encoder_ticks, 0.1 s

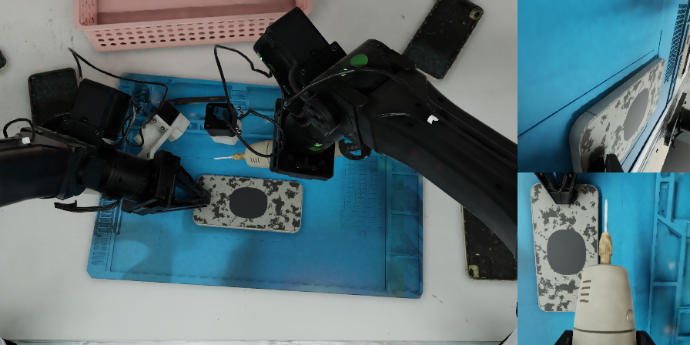R joints 38 104 80 -54 -9 -45, 276 -42 110, 7 26 -96, 99 -9 5, 35. L joints -21 107 42 -8 52 -23, 243 71 21, -10 -80 -59, -6 -58 81, 0. Camera -5 -6 859, 32 0 -95, 0 -100 0
2483,3226,2955,1433,1946,1535,35,1812,3260,2531,1956,2642,1782,0

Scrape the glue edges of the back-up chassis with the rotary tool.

2520,3293,3036,1398,1996,1583,0,1813,3264,2531,1960,2616,1777,0
